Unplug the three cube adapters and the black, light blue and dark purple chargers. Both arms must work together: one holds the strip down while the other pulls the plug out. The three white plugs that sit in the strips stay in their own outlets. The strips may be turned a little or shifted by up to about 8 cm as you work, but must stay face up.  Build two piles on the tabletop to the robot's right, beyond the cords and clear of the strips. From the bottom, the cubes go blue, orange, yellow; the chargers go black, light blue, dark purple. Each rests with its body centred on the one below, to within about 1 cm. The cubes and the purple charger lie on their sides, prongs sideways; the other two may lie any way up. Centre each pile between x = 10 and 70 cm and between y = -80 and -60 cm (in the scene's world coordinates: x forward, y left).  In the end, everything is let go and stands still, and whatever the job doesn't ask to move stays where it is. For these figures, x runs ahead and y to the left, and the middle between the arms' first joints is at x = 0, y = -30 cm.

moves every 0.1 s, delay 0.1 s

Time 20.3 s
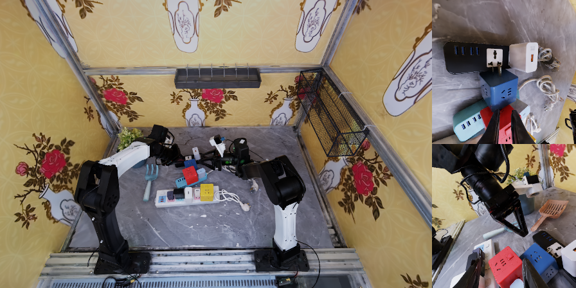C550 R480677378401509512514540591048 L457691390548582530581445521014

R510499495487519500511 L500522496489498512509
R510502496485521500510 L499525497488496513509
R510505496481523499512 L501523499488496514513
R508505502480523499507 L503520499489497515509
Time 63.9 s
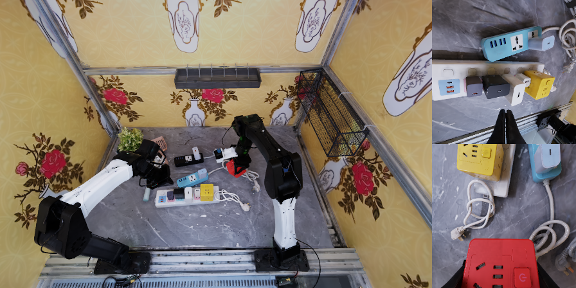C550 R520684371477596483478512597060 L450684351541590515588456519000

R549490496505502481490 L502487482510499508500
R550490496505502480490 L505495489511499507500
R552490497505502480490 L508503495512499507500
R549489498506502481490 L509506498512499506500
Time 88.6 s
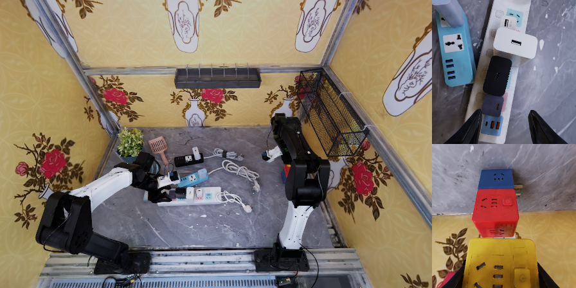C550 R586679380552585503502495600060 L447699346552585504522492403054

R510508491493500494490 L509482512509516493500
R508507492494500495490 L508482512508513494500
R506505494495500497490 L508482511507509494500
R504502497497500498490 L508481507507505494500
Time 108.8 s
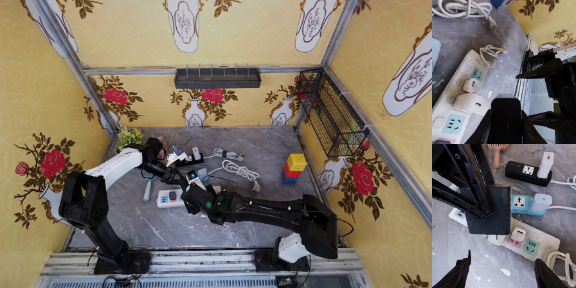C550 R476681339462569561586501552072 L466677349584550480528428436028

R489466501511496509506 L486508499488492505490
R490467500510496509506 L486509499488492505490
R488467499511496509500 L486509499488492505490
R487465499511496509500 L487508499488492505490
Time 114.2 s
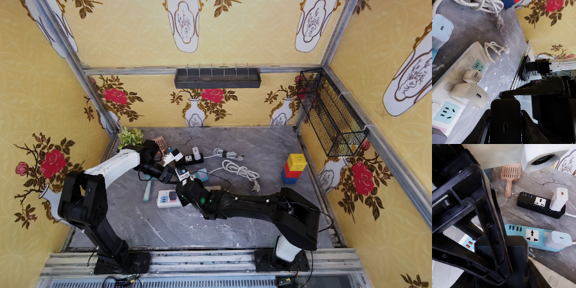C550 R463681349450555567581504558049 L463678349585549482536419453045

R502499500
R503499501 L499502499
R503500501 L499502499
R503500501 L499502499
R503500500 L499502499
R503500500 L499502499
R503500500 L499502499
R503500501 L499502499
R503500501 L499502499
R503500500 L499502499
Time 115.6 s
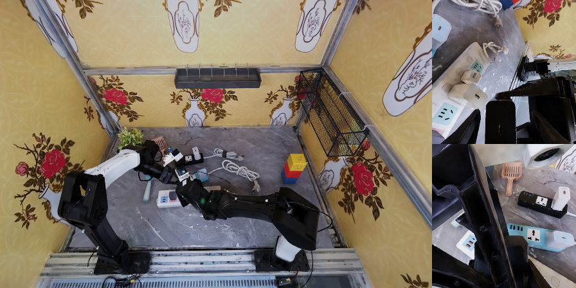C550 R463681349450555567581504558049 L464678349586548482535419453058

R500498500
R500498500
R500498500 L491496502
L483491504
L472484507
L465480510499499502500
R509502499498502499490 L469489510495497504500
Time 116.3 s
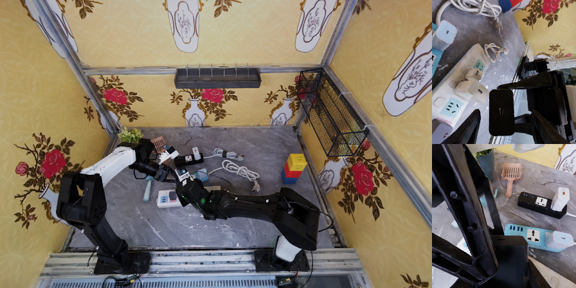C550 R463681349449554567581504558049 L458674351586548484535421450058

R518504498497503499490 L476501508491496506500
R532507496495504498490 L490513508489493508500
R542511495493506497490 L499520512488490509500
R542513495493506497490 L504522515489488509500
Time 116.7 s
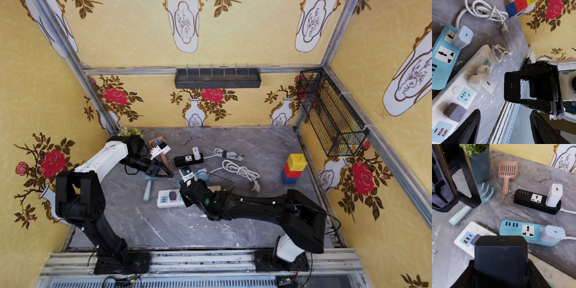C550 R469681348451555568583505556049 L451672354585552487541421454058

R542515494492506497490 L507525516489487510500
R542517493491505496490 L509524517491486510500
R544518492490505496490 L510523519492485510500
R532516492491503497490 L506517517494487508500
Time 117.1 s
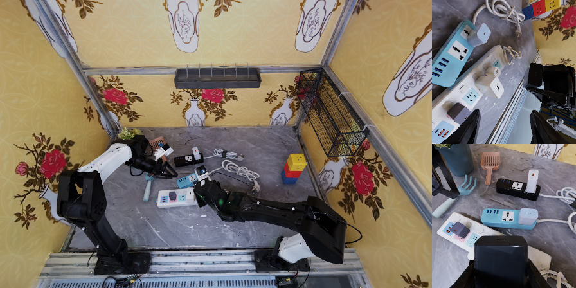C550 R483682348458560568587505549049 L454679357581558491552422467058

R532516491491503497490 L506515519495486508493
R534518490491503496490 L507516520495486509493
R542520489490504496490 L509519520494485510500
R533517491491503496490 L507516517495487508500
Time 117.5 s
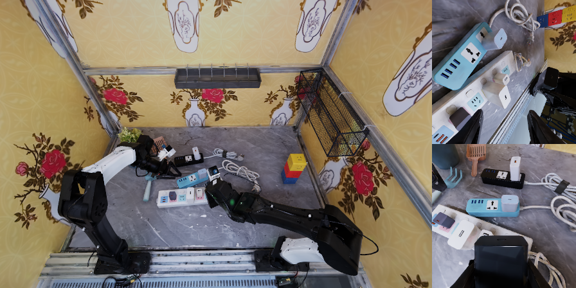C550 R495684347463564568590506543049 L456684361577564496562425477052

R533517490490503496490 L506518518494486508482
R534518490490503496490 L506521519494485508482
R541521488489504496490 L508524520493485509491
R533518489490503496490 L507523517493487508500
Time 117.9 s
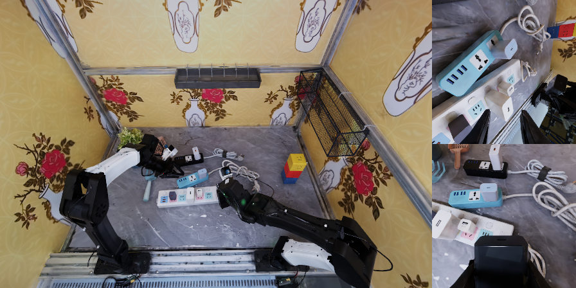C550 R507686346468568566593507537049 L458687364572570501569429487034

R532518488490502496490 L506525518493486508480
R534519488489501496490 L506527519493485509480
R541521487488502495490 L508528520493485510489
R532519487490500495490 L506525517493487508500
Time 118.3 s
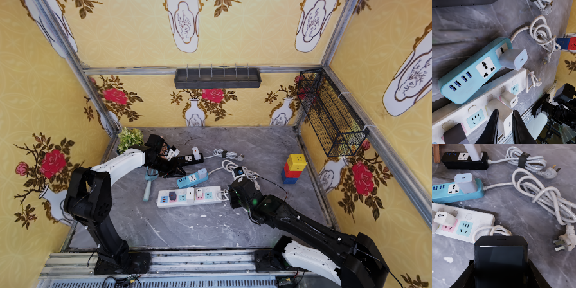C550 R520688346474572565595508529049 L461692367566575505575434497014

R529519486489499495490 L504522518494488507487
R532521485488499496490 L504518519496488507487
R539520486488501496490 L506516521497489507500
R529518486489499497490 L506514518498491505500
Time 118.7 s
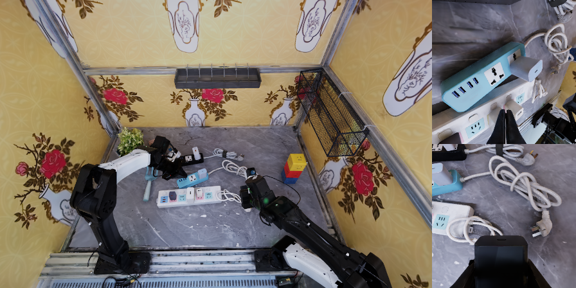C550 R532691345481576562597507521049 L462698369560579506579439508000

R526518485489497497490 L504511515499493504500
R528519485488497497490 L501508513499494503500
R535520484488499497490 L501507512499495502500
R525517485489497498490 L501506511499496501500
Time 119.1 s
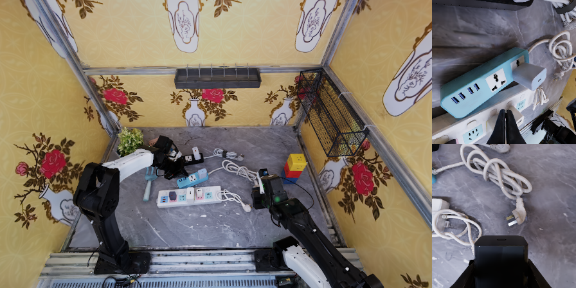C550 R545693344488580559599505514049 L463699370558581507580442512000

R522517485489495499490 L502507510500497501500
R524517486489495500490 L501506508
R531517486489498500490 L501503505
R521514488490496501490 L501500503
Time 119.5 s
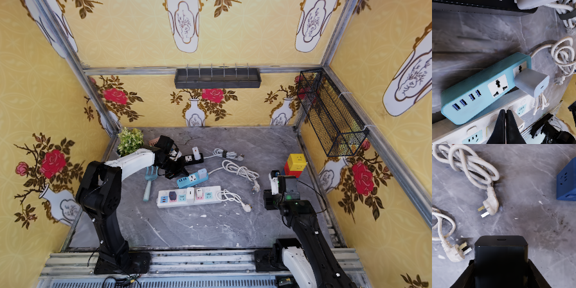C550 R558696342494583555600503507049 L463701372557582508581443515000

R518515488490495502490 L501499502
R521514489490495502490
R530512491491498502490
R520508494493496502490
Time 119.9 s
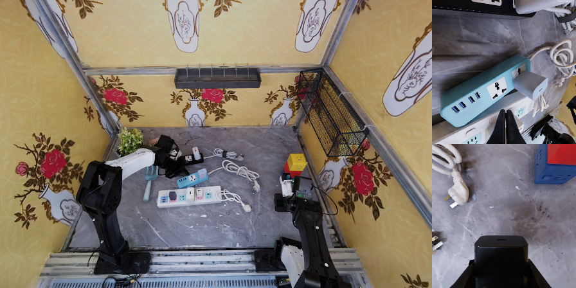C550 R570700339499588548600500501049 L463701373557582509581443515000

R519505498495495502490
R522505499495495502490
R531505499495498502490
R528510501496498502490
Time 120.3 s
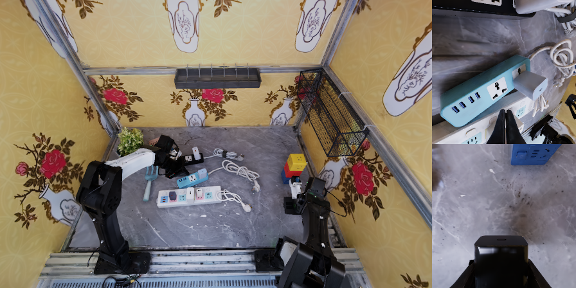C550 R581704336502592540600499497049 L463701373557582509581443515000

R521513503498497502490
R513513504500496502490
R505513506501496502490
R499515505501496503490
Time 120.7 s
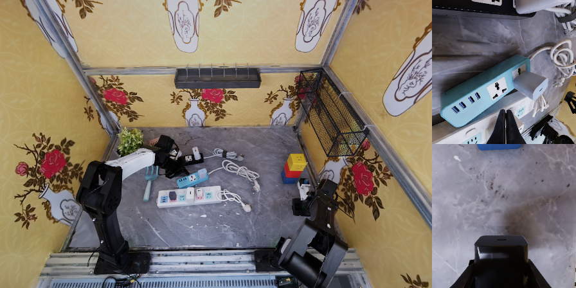C550 R590708335505593535600497494049 L463701373556582509581443515000

R494517503501496504490
R492517500500497505490
R491515500499497506490
R492514501500497506490
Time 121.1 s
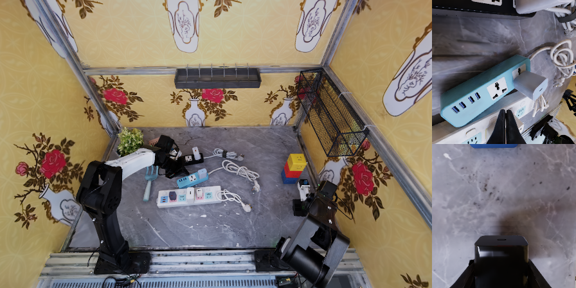C550 R591711336506593536600495495049 L463701373556582509581443515000

R491515500499497506490
R490514499499497506490
R489513499499497506490
R490512499500498506490
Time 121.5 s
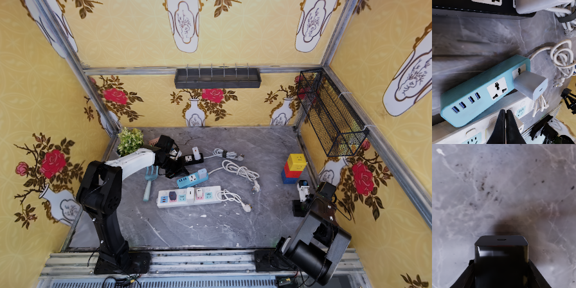C550 R592714336506593536600495496049 L463701373556582509581443515000

R489511499499498506490
R489509498499498507490
R489508499499498507490
R489507498499498507490
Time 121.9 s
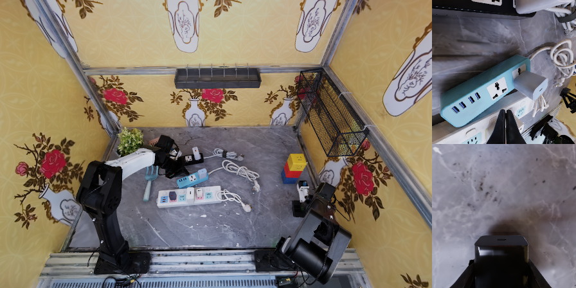C550 R592715336507593537600495496049 L463701373556582509581443515000

R488507498499498507490
R488507498499498507490
R489507498499498506490
R492505498499498504490
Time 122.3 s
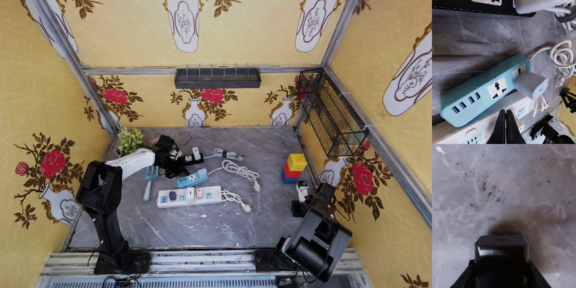C550 R591716337504593537600497496049 L463701373556582509581443515000

R495502498499499503490
R497501498
R498500498
hold
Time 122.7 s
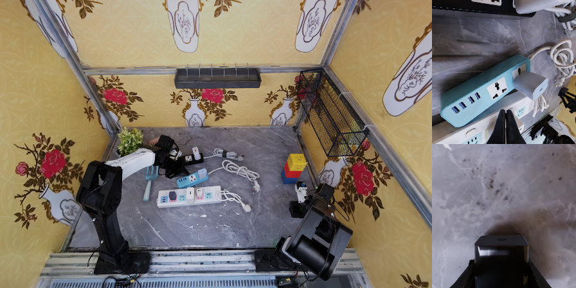C550 R589717336500593537600501497049 L463701373556582509581443515000

hold
hold
R500500499499500500529
R500500499499500500529
R500500499499500500525
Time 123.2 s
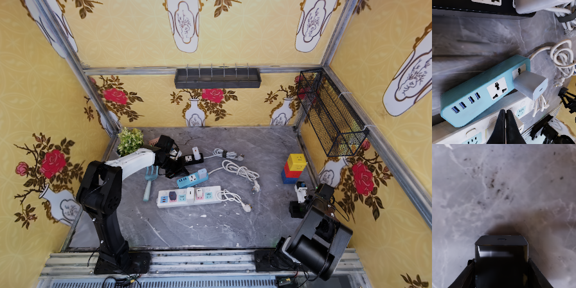C550 R589717336500593536600501498063 L463701373556582509581443515000

R502499501
R503499502
R503499502
R503499502
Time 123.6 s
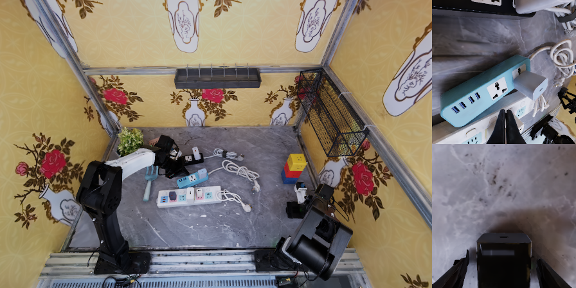C550 R588717335499594535600502498076 L463701373556582509581443515000

R503498502
R503498502
R503498502
R503499502
R502499501
R502499501
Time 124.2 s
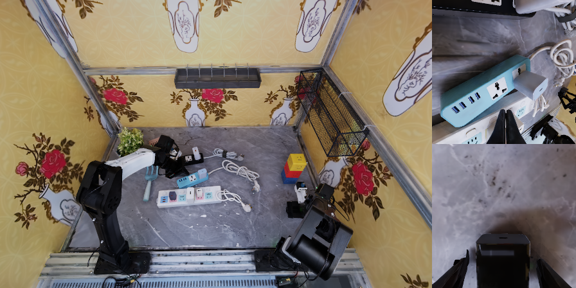C550 R589717336500593536600501498076 L463701373556582509581443515000

hold
R501489497
R501478494
R497464489
R492456486500499501500
R475462487500497503500
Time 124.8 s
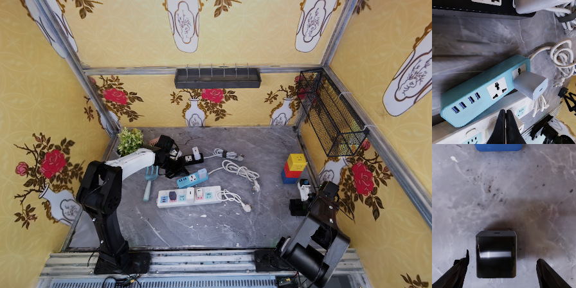C550 R591709336503592539600498497076 L463701373556582509581443515000

R461472490500496505500
R449487497500495507500
R447495503501496507500
R451500506502498507500
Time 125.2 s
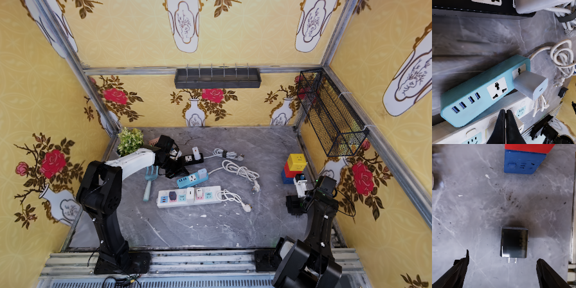C550 R581698337501590543600497505076 L463701373556582509581443515000

R467504501500502506500
R470507502501504505500
R468506506502503504500
R459505510504500503500
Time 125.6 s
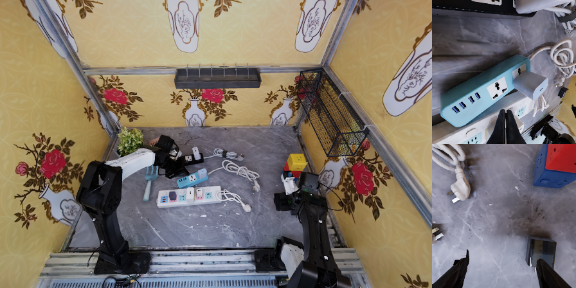C550 R568696339494589546599500511076 L463701373556582509581443515000

R471503509504503503500
R474503511505504502500
R472502513506504502500
R464502516506501502500
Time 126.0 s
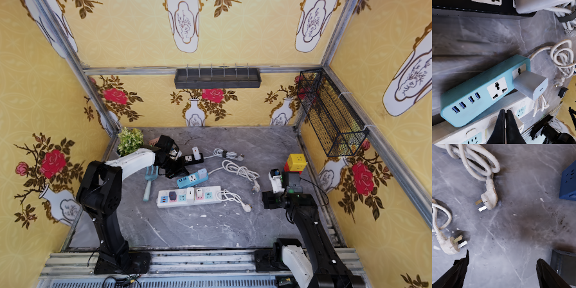C550 R556696342490587549599502516076 L463701373556582509581443515000

R473503514505503502500
R475503515506504502500
R472501517507504502500
R464500518508501502500
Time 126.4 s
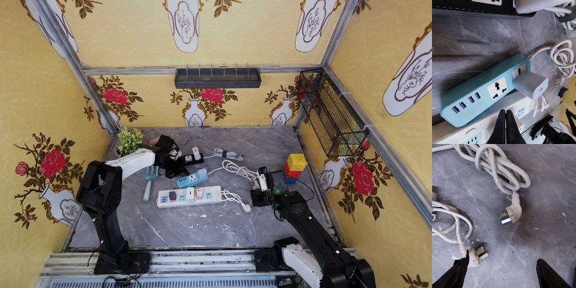C550 R545697346487585552598502521076 L463701373556582509581443515000

R473499516507502502500
R473496519508503503500
R470492522510502503500
R461490524511500504500
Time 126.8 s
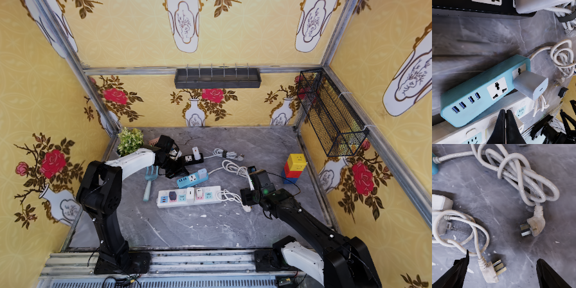C550 R534698349485583553597502525076 L463701373556582509581443515000

R469488522510501504500
R468487524511502504495
R465487524511501504495
R458489525511499504500
